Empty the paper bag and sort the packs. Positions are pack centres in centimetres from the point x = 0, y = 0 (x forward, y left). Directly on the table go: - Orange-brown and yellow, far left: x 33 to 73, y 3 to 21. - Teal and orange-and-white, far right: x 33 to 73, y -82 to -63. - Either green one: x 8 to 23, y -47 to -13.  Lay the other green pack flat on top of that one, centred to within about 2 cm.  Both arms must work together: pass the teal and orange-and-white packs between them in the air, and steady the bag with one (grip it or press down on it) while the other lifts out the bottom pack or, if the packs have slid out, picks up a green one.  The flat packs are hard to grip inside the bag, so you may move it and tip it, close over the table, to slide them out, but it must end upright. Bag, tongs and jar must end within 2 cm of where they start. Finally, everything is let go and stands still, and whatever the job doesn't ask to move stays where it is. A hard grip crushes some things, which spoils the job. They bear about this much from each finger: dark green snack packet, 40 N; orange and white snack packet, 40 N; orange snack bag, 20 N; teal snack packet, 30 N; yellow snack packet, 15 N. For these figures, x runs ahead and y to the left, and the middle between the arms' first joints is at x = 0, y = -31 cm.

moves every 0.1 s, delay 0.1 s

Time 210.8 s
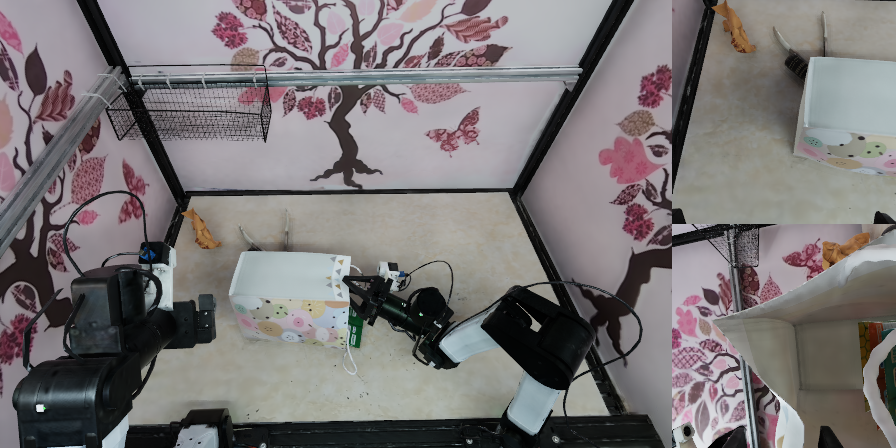C550 R502672351411490544483598489037 L438631318497570572600501503093

R490506507
R490506506
R488505506
R487506506
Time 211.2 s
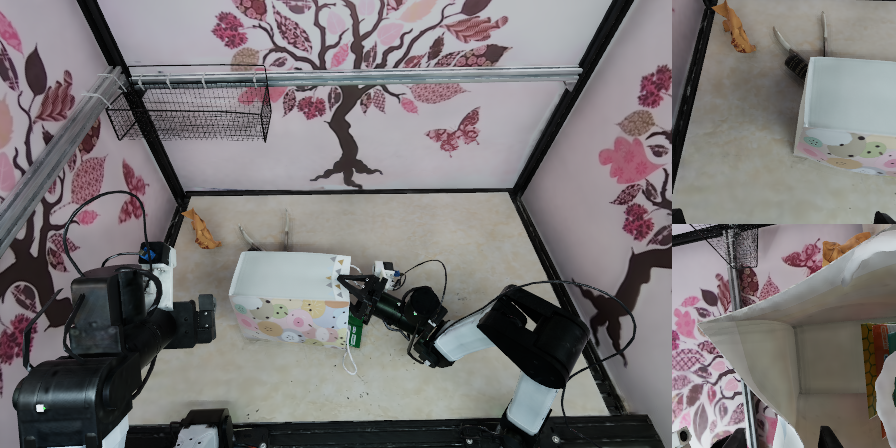C550 R499672352411490545483598489037 L438631318497570572600501503093

R488506506
R490506506
R493506506
R495507506
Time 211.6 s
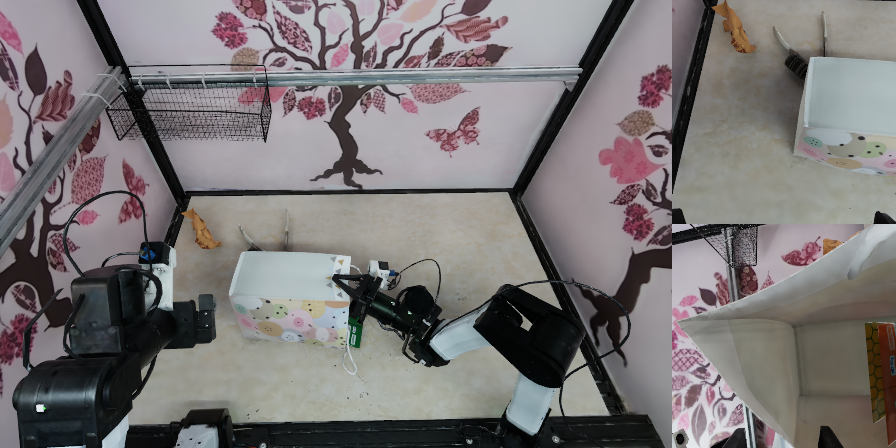C550 R497671352411490545483598489037 L438631318497570572600501503093

R496507505500501498463
R496506505500501498463
R496505505500501499485
R497502504
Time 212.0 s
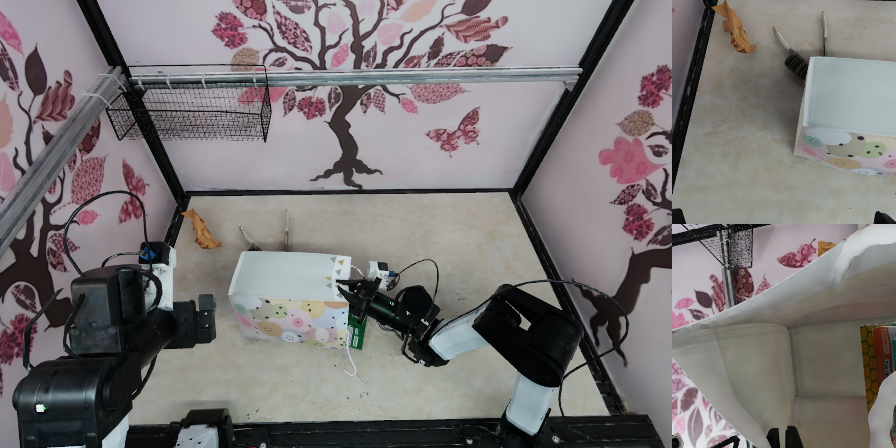C550 R497673352411492545485598488004 L438631318497570572600501503093

R498501504
R499501502
hold
hold
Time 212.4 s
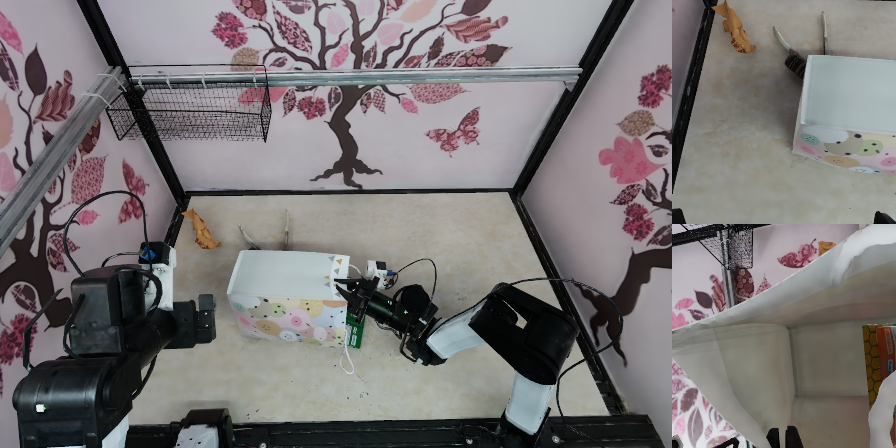C550 R496673353411491545484598488004 L438631318497570572600501503093

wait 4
R506492500499499506496
R512484499497498513496
R511484494492498516496
R510484486487498519496
R498484479486500519496
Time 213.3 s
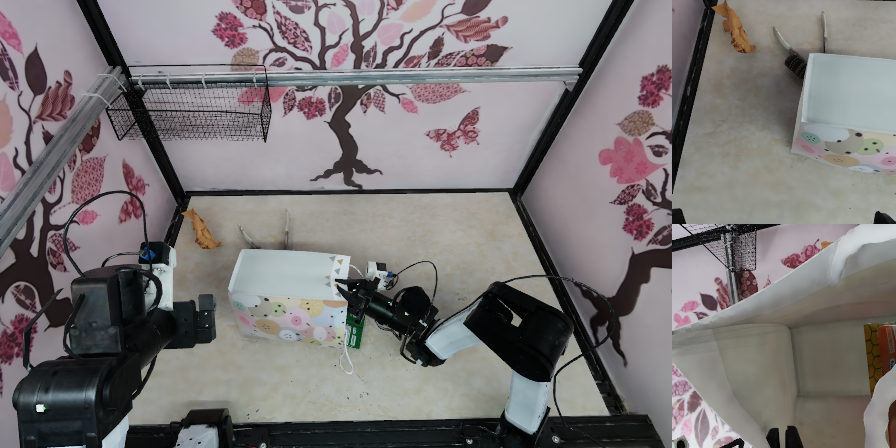C550 R497673353412489547480597486004 L438631318497570572600501503093

R486482471486502519496
R470481473490500519496
R463482478492499518496
R472480488494497517496
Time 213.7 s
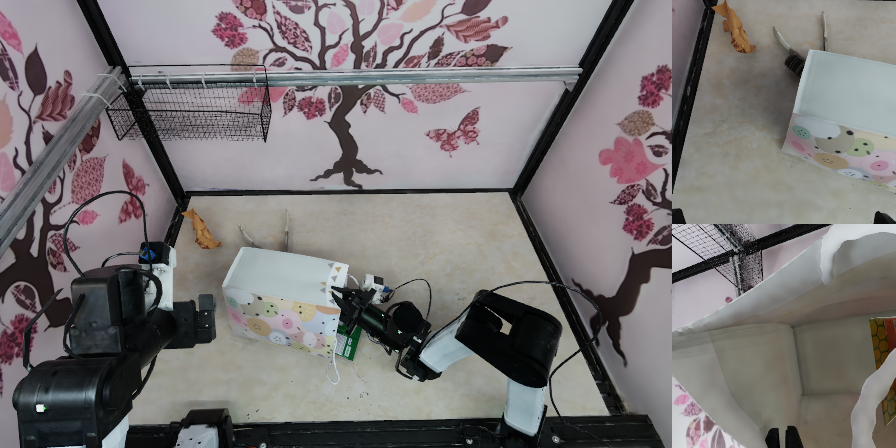C550 R492674349417487555472594480004 L438631318497570572600501503093

R477480493495498516496
R480479495496498515496
R477479495497498515496
R483478494497497514496
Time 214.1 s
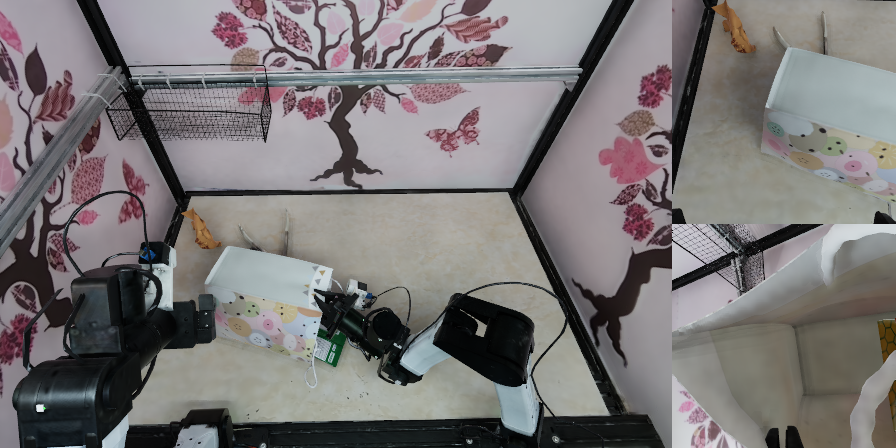C550 R483675348420484558467592479005 L438631318497570572600501503093

R487478494498497513496
R489478494498496513495
R487478494499496513495
R488478494499496513495
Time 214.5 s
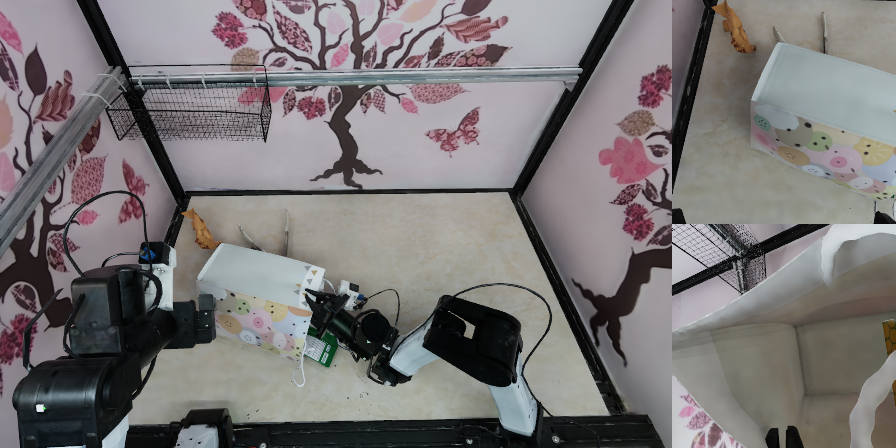C550 R479675349422483560465591480005 L438631318497570572600501503093

R489478494499495513495
R489478494499495513495
R489478493499495514495
R491479493499495513495
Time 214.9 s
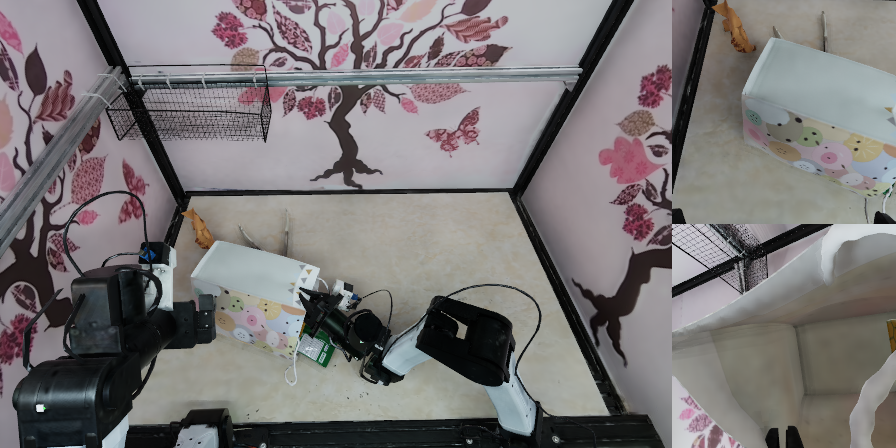C550 R476675350423482561463591481005 L438631318497570572600501503093

R494479492499494513495
R497479491499494512495
R497479491499494512495
R497479491499494512495
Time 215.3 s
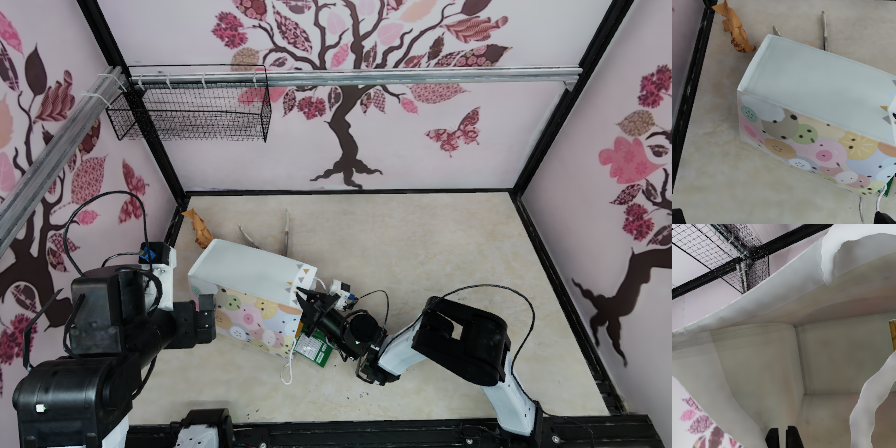C550 R474675350424481562462591481005 L438631318497570572600501503093

R497479491499494512495
R498479491499494512495
R499479491499494512495
R499479491500494511495
R500479491501495510495
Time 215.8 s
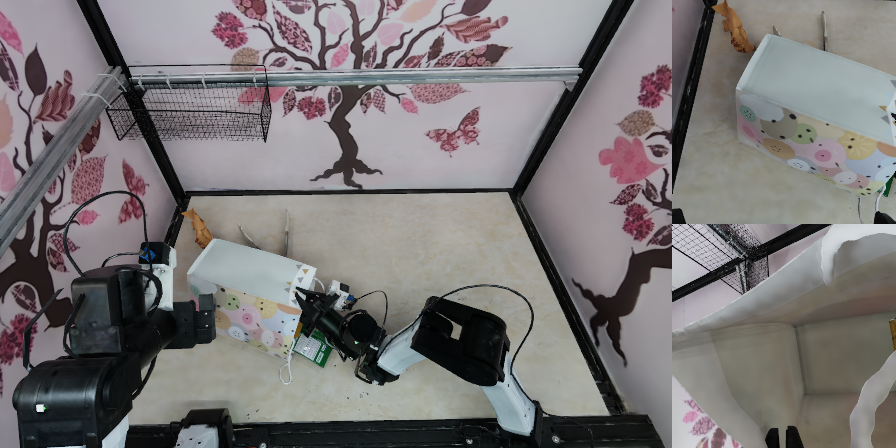C550 R474675350424481562461590479005 L438631318497570572600501503093

R501479492502496510495
R503478494503498509495
R504478497503499509495
R505478498503500509495
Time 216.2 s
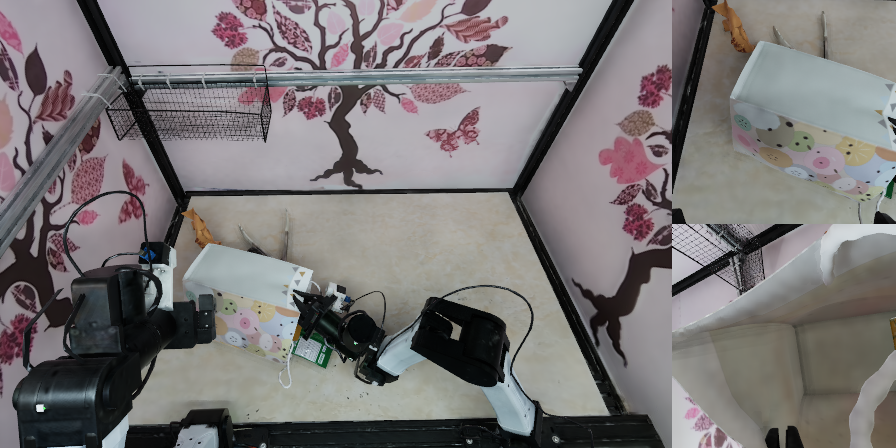C550 R472675348421482559461589475005 L438631318497570572600501503093

R500500500500500500495
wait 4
R499489501501501505495
R498479503502501511495
R488476506503503514495
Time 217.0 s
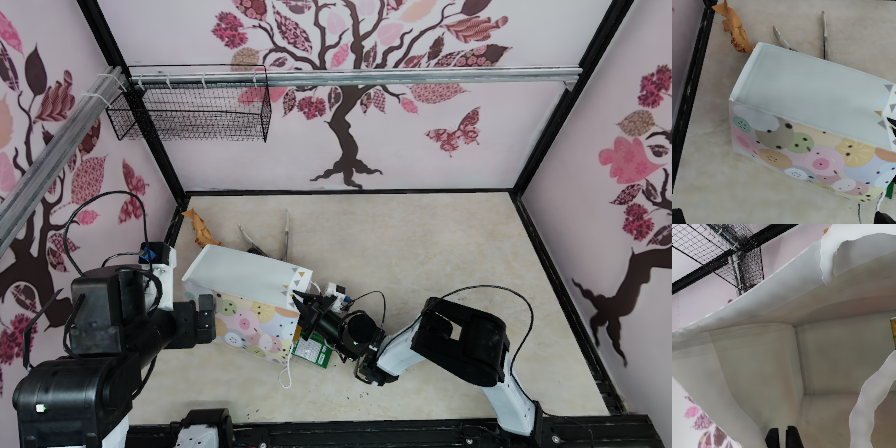C550 R472675348421482558461589475005 L438631318497570572600501503093

R481472510504505517496
R475474513505509518495
R477476514506511518495
R490476514506511515495
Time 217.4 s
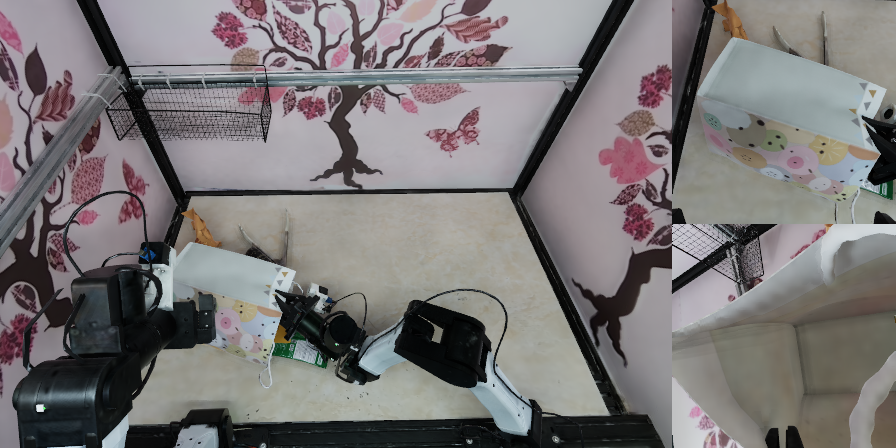C550 R461675348422477558455585473005 L438631318497570572600501503093

R496476514506513514495
R499477516506514514495
R497477516507514514495
R504477514507512512495
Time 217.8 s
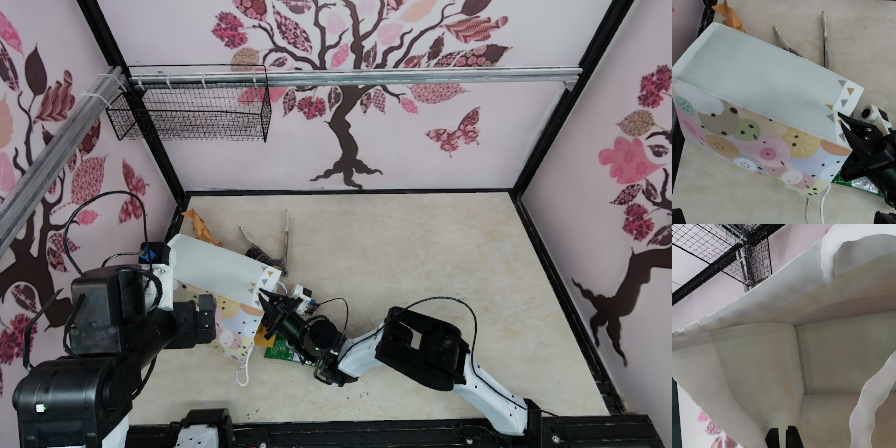C550 R453675349427471561448582476005 L438631318497570572600501503093

R508477512507512511495
R508477512507513511495
R507477512507513511495
R508477511507512511495
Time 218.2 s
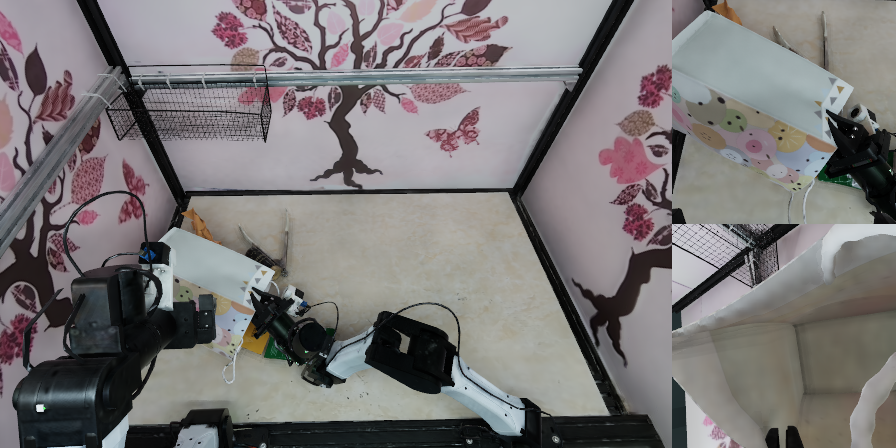C550 R449675350431468565444580480005 L438631318497570572600501503093

R509477511507512511495
R509476511507512511495
R510477511507511510495
R513477510507510509495
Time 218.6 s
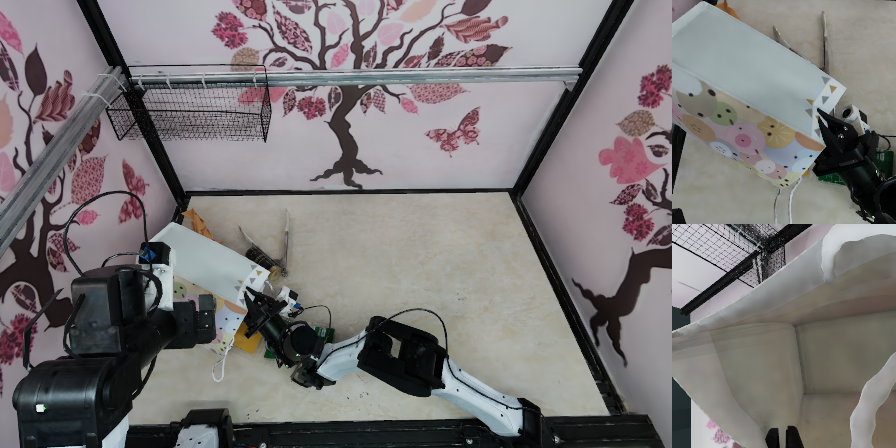C550 R445675351435465567440578483005 L438631318497570572600501503093

R515476510507509509495
R517476509507508508495
R517476509506508508495
R518476509506508508495
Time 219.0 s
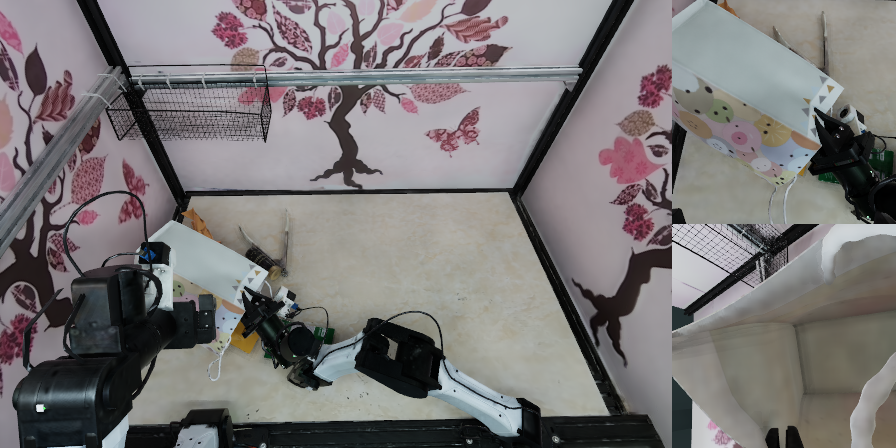C550 R445675351436464568440578485005 L438631318497570572600501503093

R518476509506508508495
R517476508506507508495
R515477505506505509495
R514477502505503510495
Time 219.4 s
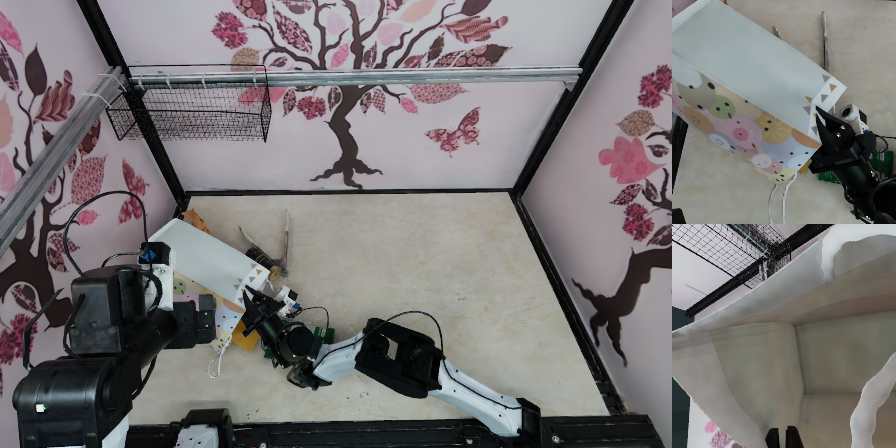C550 R445675352438464570440579488005 L438631318497570572600501503093

R513477501505501511495
R513477500504500511495
R512477500504500512495
R512477499504500512495
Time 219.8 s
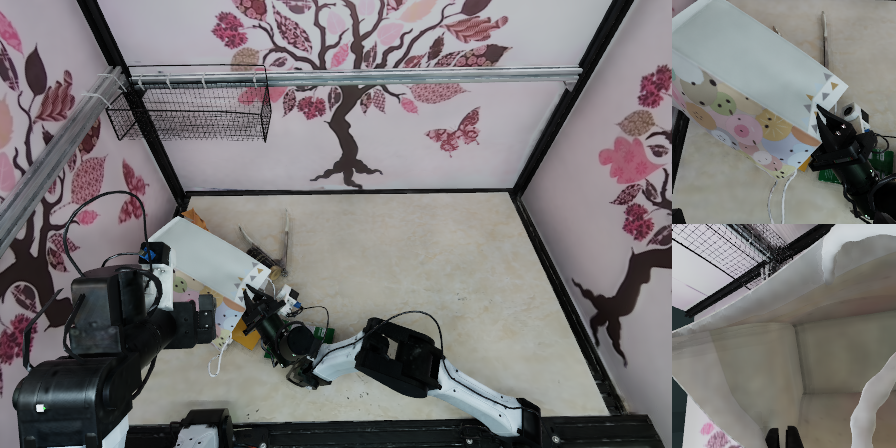C550 R446675353439464571442581490005 L438631318497570572600501503093

R511477497504499512495
R510477495504499512496
R510477494504499512496
R510477494504499512495
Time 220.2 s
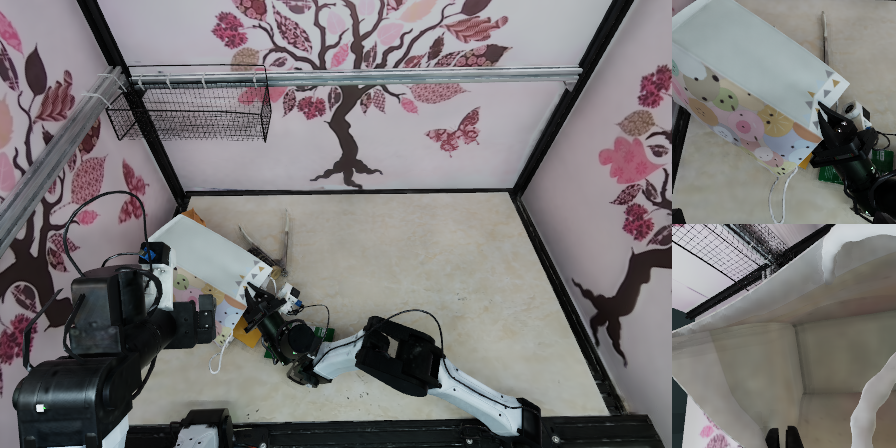C550 R446675354440465571442581491005 L438631318497570572600501503093

R510477494504499512496
R510477494504499512495
R500500500500500500496
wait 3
R503493500501500504496
R506485501502499508496
R508477501503499512496
R510470500504499517496
R509464500504500520496
R509460500504502522496
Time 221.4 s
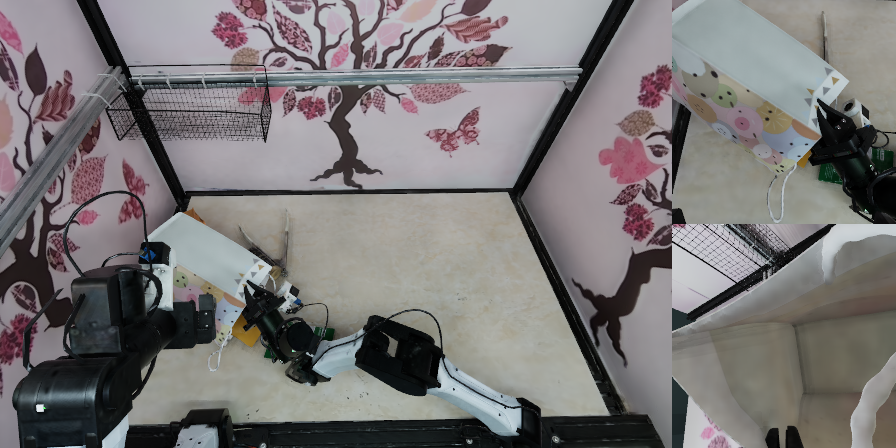C550 R445674355440464572441580491005 L438631318497570572600501503093

R511458500504504523496
R513459500503507524496
R513462498503508525496
R514465498503510525496
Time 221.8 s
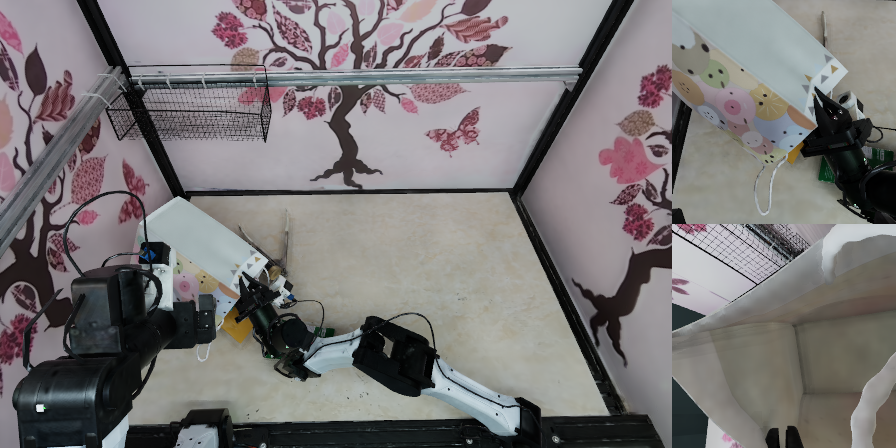C550 R444669357446458573434575494005 L438631318497570572600501503093

R515472494503507520496
R515478490503504516496
R515483488503501513496
R513483488504500512496
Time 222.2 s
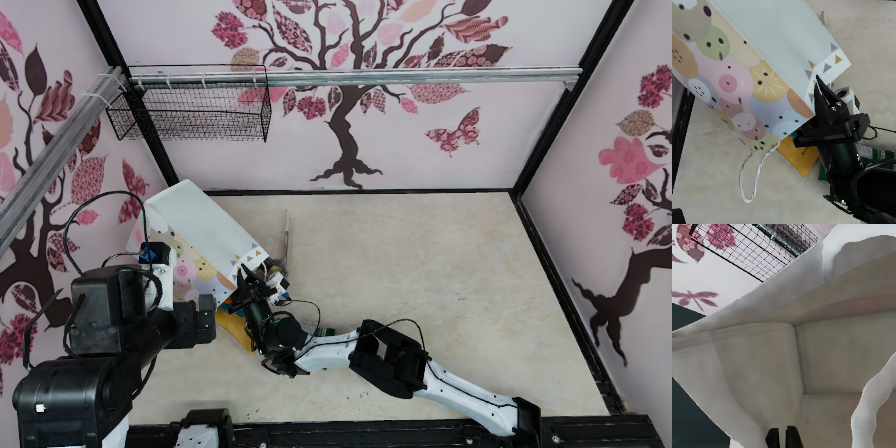C550 R444664360458452577425566500005 L438631318497570572600501503093

R512486488504500511496
R510490490503500508496
R506498491502500505496
R502505494
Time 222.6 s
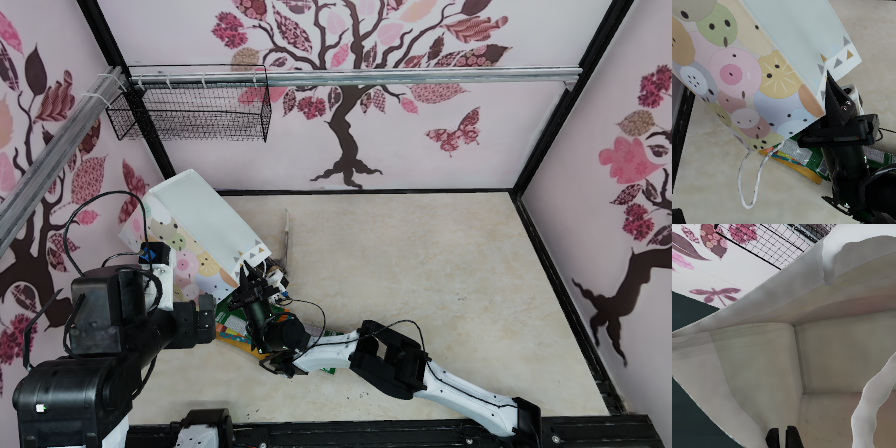C550 R447658358463446576419558502005 L438631318497570572600501503093

R501507498
R502509501
R502509503
R501509503
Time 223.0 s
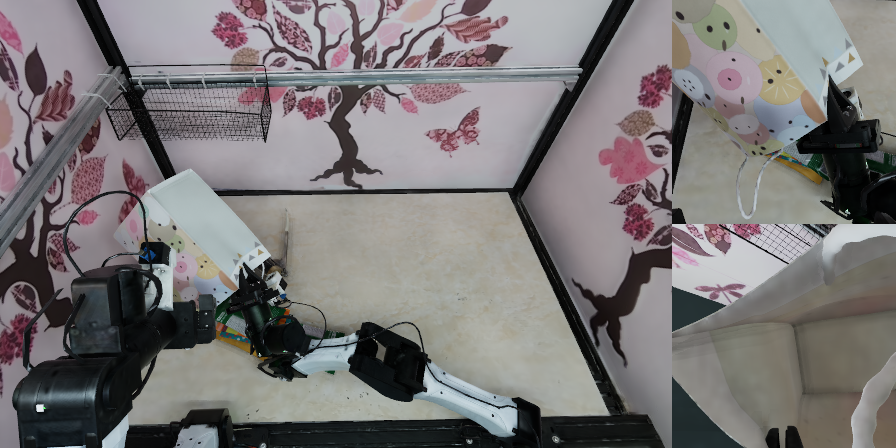C550 R447657357464444575417556502004 L438631318497570572600501503093

R501509503
R501508502
R500507502
R500505501
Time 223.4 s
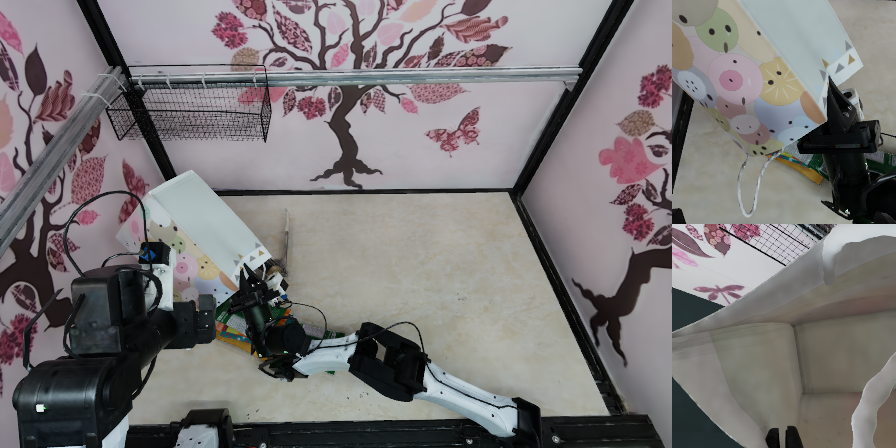C550 R447658357464445575418557503004 L438631318497570572600501503093

R500503501
R500503500
hold
hold
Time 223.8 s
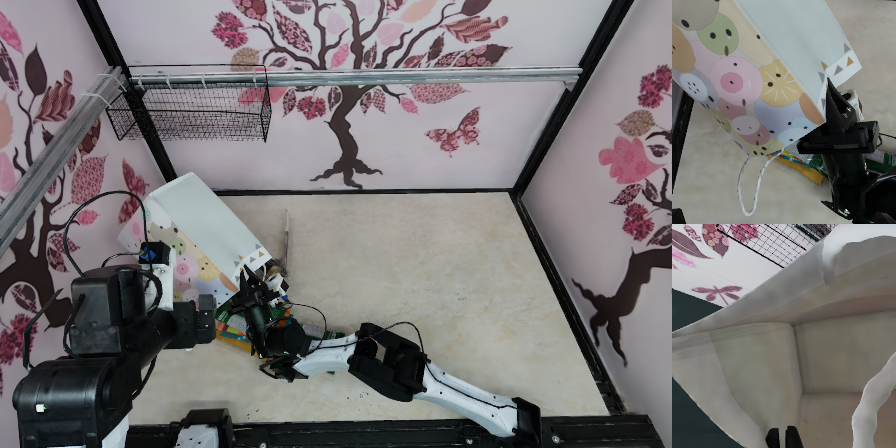C550 R447659357463446576419558502004 L438631318497570572600501503093

hold
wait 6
R501483500500500499496
R502468499499500497496
R502460499499500496496
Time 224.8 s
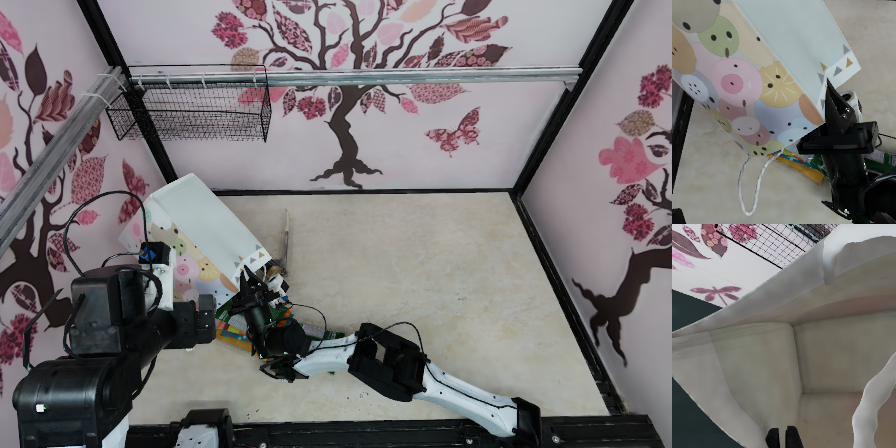C550 R447661357463446576419559502004 L438631318497570572600501503093

R502441499499500495496
R500431501499500493496
R496436502498500489496
R490446508498501479496
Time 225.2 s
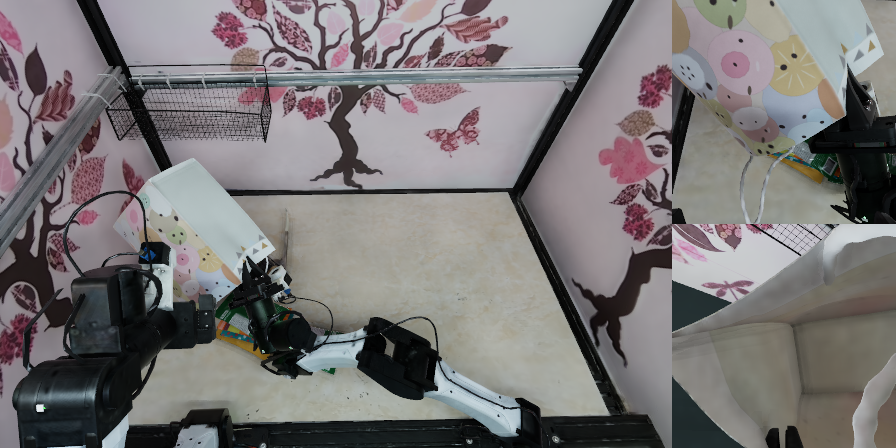C550 R451646355466443575416555503004 L438631318497570572600501503093

R483459514498503468496
R479479516498502466496
R478487520499503462496
R479492521500503459496
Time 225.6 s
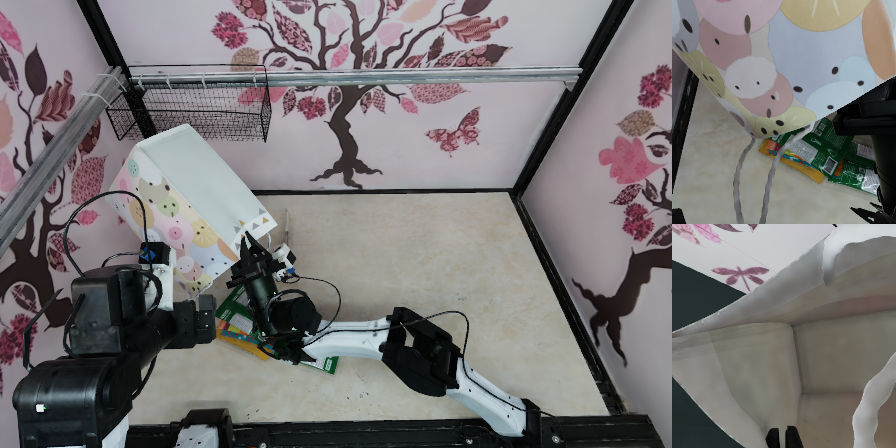C550 R454629357465443574420560508004 L438631318497570572600501503093

R479495521502503456496
R483493521503503456496
R486493520504502456496
R488496518503501456496
